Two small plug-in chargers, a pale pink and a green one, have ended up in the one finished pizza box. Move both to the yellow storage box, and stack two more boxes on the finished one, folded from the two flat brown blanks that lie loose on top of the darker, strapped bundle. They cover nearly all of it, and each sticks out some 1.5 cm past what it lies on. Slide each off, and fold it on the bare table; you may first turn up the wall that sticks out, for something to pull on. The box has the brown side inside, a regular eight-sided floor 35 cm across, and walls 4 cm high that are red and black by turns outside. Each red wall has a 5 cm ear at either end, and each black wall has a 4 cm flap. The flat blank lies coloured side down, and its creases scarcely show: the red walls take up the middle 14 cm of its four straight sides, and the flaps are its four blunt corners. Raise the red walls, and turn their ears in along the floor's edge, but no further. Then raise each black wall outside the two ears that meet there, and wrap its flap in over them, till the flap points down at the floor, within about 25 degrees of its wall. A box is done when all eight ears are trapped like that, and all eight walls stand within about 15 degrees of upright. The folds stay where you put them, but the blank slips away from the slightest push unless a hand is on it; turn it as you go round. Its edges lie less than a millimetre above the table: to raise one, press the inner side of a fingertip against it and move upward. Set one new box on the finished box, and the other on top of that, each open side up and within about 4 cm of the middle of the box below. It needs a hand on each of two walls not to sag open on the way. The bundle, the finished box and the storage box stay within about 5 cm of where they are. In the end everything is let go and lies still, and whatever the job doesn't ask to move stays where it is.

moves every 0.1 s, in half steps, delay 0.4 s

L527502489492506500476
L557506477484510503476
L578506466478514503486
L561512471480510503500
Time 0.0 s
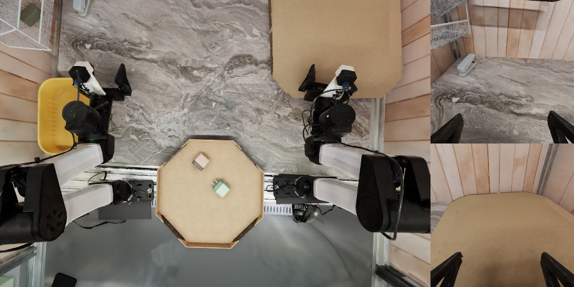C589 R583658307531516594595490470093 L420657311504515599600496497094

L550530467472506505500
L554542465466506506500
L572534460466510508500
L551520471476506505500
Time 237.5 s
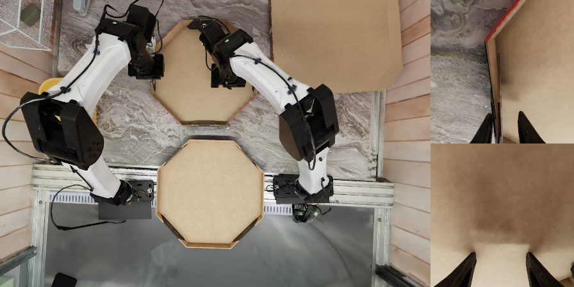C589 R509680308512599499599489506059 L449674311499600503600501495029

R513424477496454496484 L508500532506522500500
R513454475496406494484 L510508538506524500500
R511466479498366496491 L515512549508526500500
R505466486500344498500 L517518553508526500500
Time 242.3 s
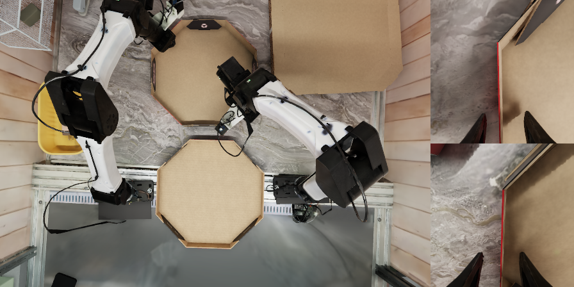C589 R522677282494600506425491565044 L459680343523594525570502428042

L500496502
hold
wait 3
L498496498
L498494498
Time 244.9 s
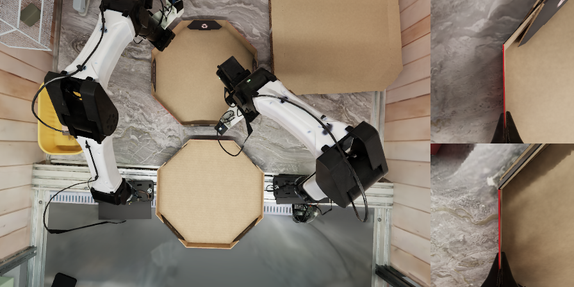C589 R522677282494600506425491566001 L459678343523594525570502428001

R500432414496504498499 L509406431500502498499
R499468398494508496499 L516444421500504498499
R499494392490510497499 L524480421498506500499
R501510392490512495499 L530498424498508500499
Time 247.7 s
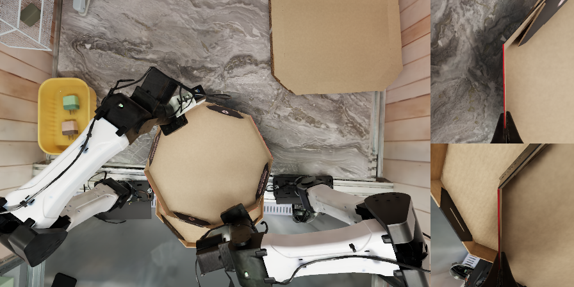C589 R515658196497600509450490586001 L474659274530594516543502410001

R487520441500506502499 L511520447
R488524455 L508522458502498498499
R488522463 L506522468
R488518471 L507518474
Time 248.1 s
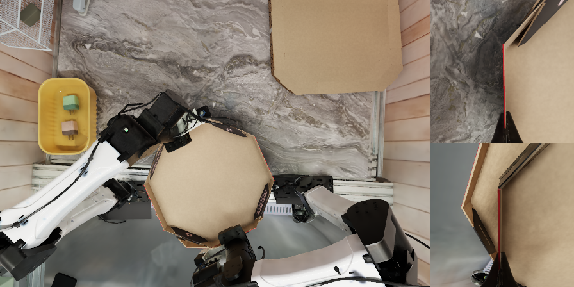C589 R513658183497600509455491589001 L477660263530594515538502408001

R489516475 L505516478
R489512483 L505512484
R489516489 L503514490
R490520493 L504516492
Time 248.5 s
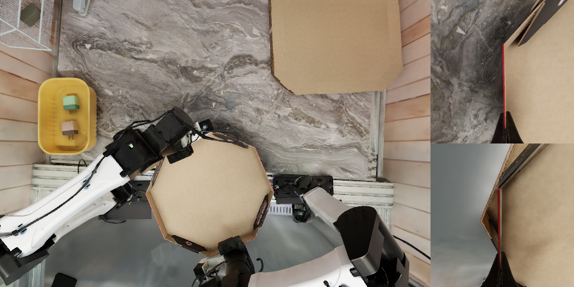C589 R512661177498600509457491590001 L477662257530594514537502407001

R490524493 L504520492
R492528492 L504522494
R494526496 L506516496502496494499
R496524498 L508510500502496494499
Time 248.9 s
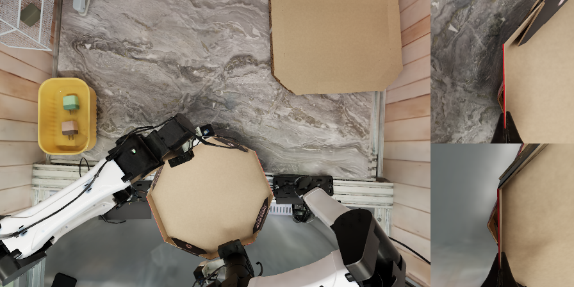C589 R512661175497600508457491590001 L477664255530594514537503407001

R498520502506498502499 L510504501502496494499
R500520502506498500499 L510502501502496494499
R500520502506498500499 L510502501502496494499
R500520502506498500499 L510502501502496494499
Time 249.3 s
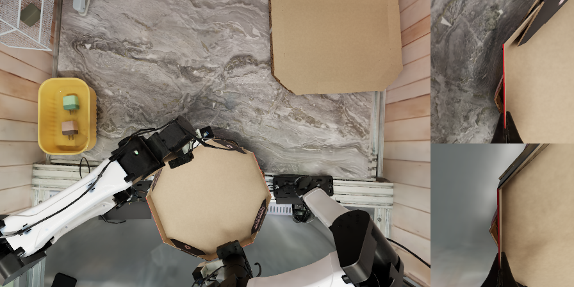C589 R511663174497600508458492590001 L477666254529595514536502407001

R498516502 L508502500502496494499
R496510502 L504500500
R496504502
R496500502 L502498502
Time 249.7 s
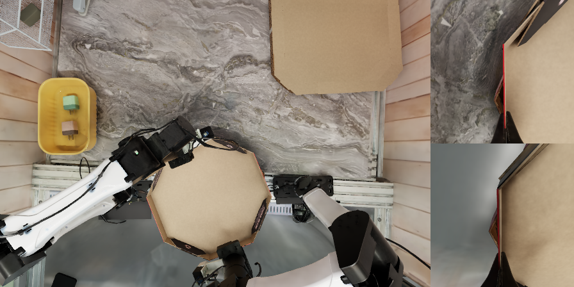C589 R512664174497600509458491590001 L477667254530594514536503407001

R494500502 L504498502
R494498502
R494498502
R494498502
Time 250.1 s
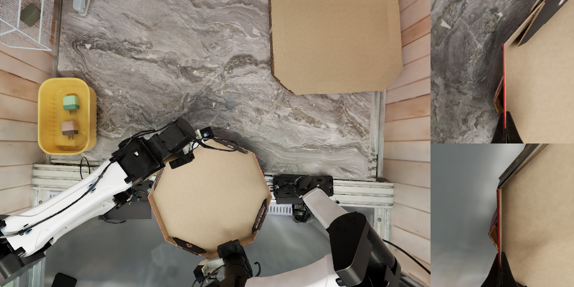C589 R512665174498599510457490590001 L478667254531594515537503407001

R494498502
R494498502
R494498502
R494498500
R496498500500500504540 L502498500500498498540
R496498500500500504540 L502498500500498498540
R502500500498504500536 L498500498502504502536
R516500497496506492510 L488504495500510508511
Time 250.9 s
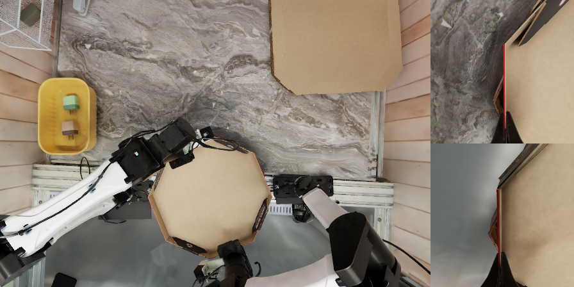C589 R512665174498599510457490590001 L478667254531594515538503407001

R520500497495508490505 L486506493501510510506
R520500495495506490500 L486506493501510510500
R518500497498506492500 L488504495500508508500
R514500499498506492500 L490504499500506506500
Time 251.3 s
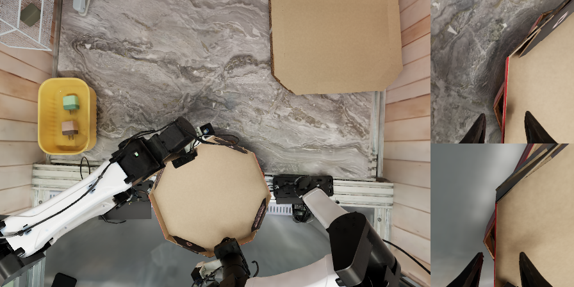C589 R509665174492599512454486588049 L480666255534592517543501410048

R510458499498504494500 L494458500
R506414500 L498414502
R500376498 L500376506
R500358500 L498364502
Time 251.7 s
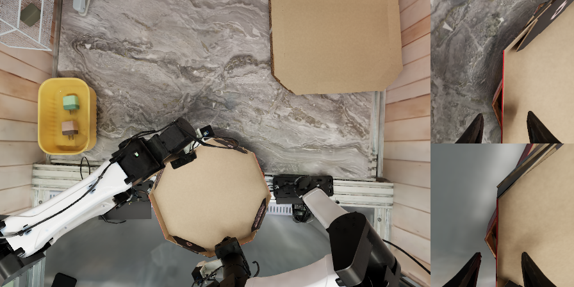C589 R510665174494599511456488589049 L478667253532594515539501408049

R502400538506500502491 L474416507496490506531
R500446572512502499491 L457468518493482512531
R495484598518504499494 L445506529489476517517
R490494577516502501500 L459510526493480514500
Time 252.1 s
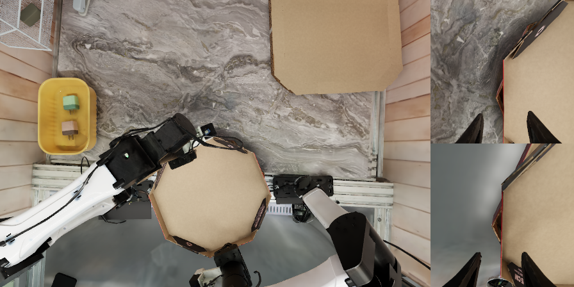C589 R509651172494599509457490590049 L481649255535592517538503407049

R488496577516498505500 L468504534495480510500
R486494579516496507500 L470502540496478508500
R485494595516496507500 L464500550496472508500
R486492577514496507500 L474500539496478506500
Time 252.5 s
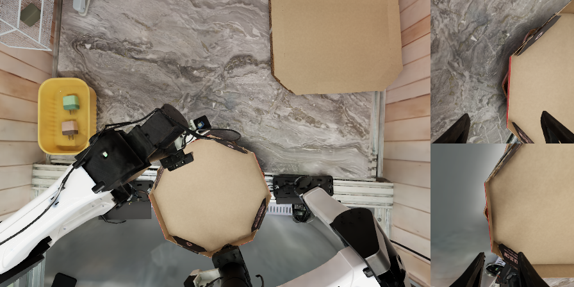C589 R508645182497599513462487592040 L475645258529594516544502410079

R490494577514496507500 L472502537496478506500
R492494581516494509500 L468502540496476506500
R493496594516496509500 L462502548494472508500
R490494575514496509500 L472502537496478506500
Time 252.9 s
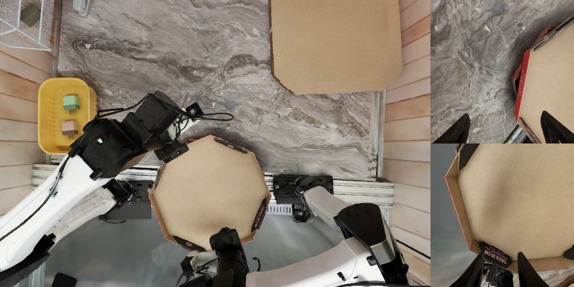C589 R506645193496598518464482592040 L471645263524596517552502415079

R490492573515496511500 L470502538496478506500
R494494576516496509500 L466502538494476506500
R497496594516498509500 L460500546494470508500
R496494576514496509500 L470502538496476506500
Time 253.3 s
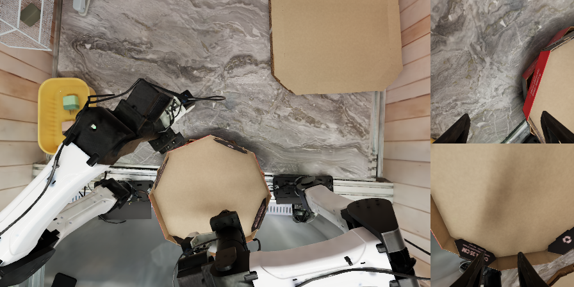C589 R507645205495597523466476591040 L467645268520596517560502420079

R498494574516494509500 L468504534494476506500
R502494576516494509500 L462502534494474506500
R509494592518496509500 L454502542492470508500
R504492574516498509500 L466504534494476506500
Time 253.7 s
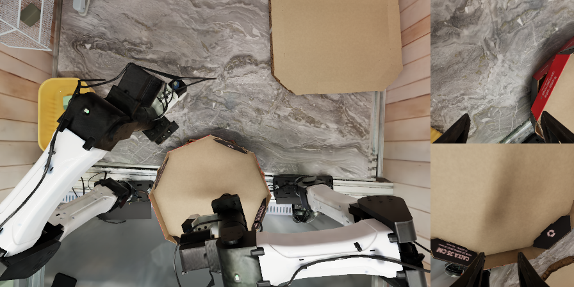C589 R508645216495596528469472591040 L463645274516597517568502426079

R508492572518494509500 L465504530492476506500
R510494576518494509500 L461506530492474506500
R519496591520498507500 L452504538492470506500
R512492573518498507500 L461506530494476506500
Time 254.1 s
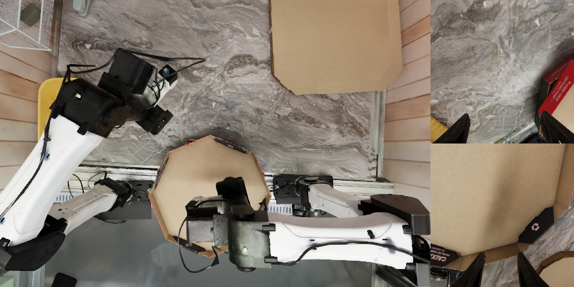C589 R510645227493594533472466590040 L458645279512598517575502434079

R514490569518494507500 L461508528492476506500
R520494573518494507500 L459510530492474506500
R530494587520498507500 L452514536490470507500
R520492569518496505500 L461514528492476506500
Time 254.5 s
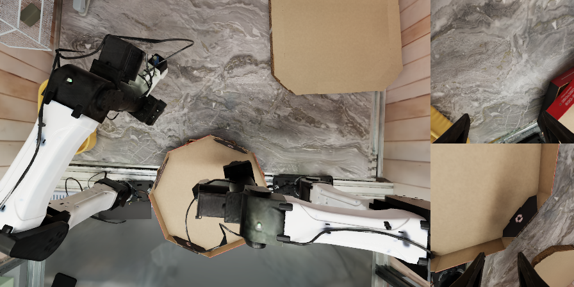C589 R514645238492592538474461588040 L453645283509598515581502441079

R519490565518494505500 L461514524492476506500
R526494571520494505500 L457514526492474506500
R540496582522498505500 L450516533490470507500
R527492565520498505500 L457516526492474504500
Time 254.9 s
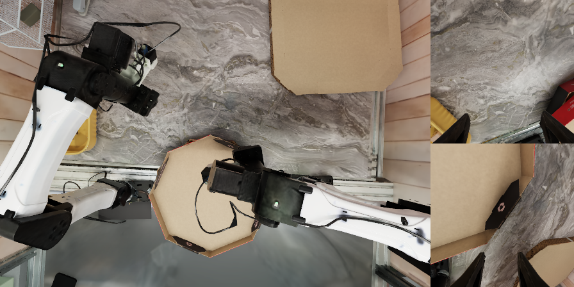C589 R520645247492590543476456587040 L448646288506599513586501450079

R525492561520494505500 L459520522490474505500
R531496566520496503500 L457520522490474505500
R548500576520498503500 L449522529488470505500
R531496558518496503500 L459520522490476505500
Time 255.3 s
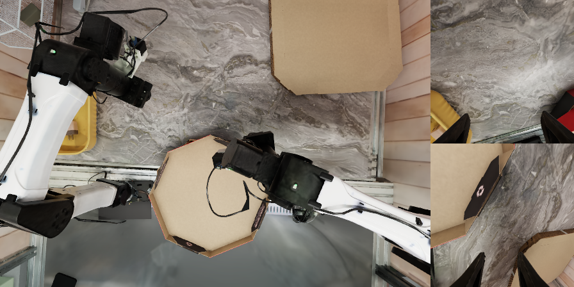C589 R527646256492587548479451585040 L442648292503599510591501458079

R529496555518492505500 L459520518490476505500
R535500556520492505500 L457520516490474505500
R551506565520496505500 L449524523490470505500
R533500552518494505500 L457522518490474505500
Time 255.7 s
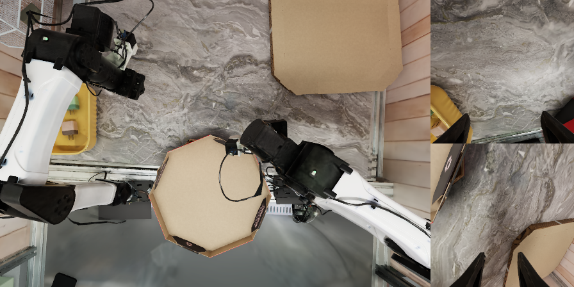C589 R535647265493584554482446582040 L437650296502600507595501468079

R529498551520492505500 L472516507492482504500
R535502554520492505500 L486510503494488504500
R555506559522496505500 L490506499494490502500
R536498548520494505500 L490506501496492502500
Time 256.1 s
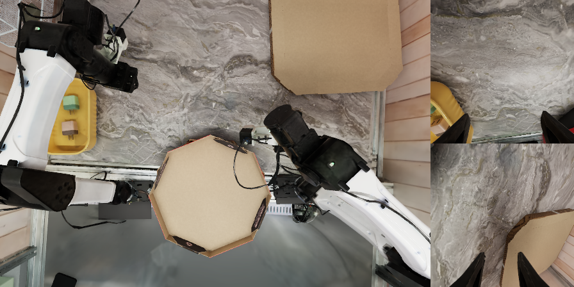C589 R544649271494581558484442580040 L431652299500600504597501477079

R532498546522490505500 L490506499494492504500
R538500548524490505500 L490508499496494502500
R559508553524494503500 L490506499496494502500
R538498544522492501500 L494502498
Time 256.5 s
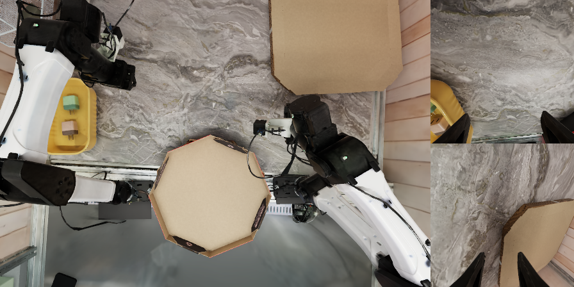C589 R554653276495579562487438578040 L431652299500600504598501479079

R536496542524490501500
R544496544526490503500
R566506543526494503500
R544498538522492501500
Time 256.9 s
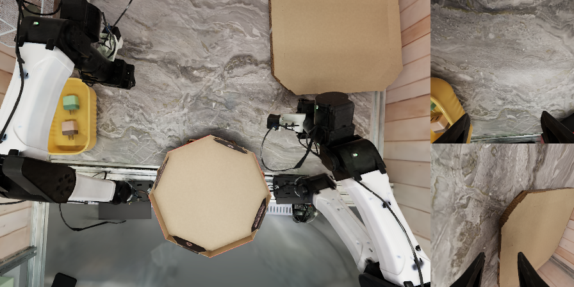C589 R564657280496576565490435575040 L430653299499600502598502482079

R540496538524488499500
R548500538526488499500
R572510534526494499500
R550504530524492497500
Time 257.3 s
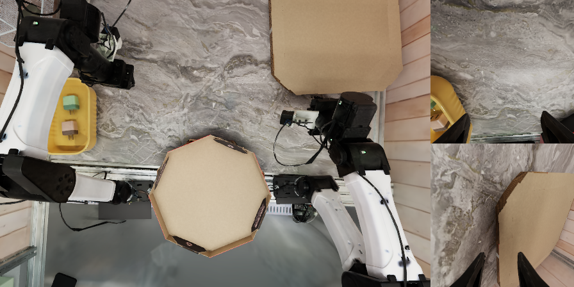C589 R574660283497572569493430572040 L430653299499600501599502483079

R544498530526488497500
R548496530528488495500
R561502525526492495500
R553502521524492495500
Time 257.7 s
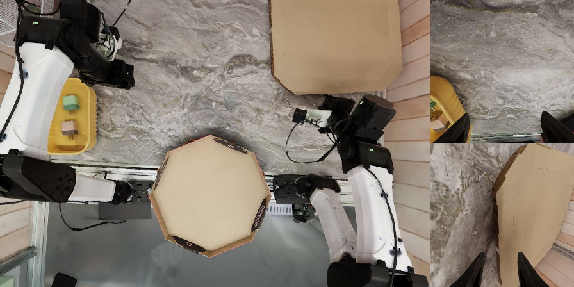C589 R584664284497568573496427568040 L430653299499600501599502483079

R529502525522490493500
R511506527518488493500
R501510526516490493500
R501508524514492493500
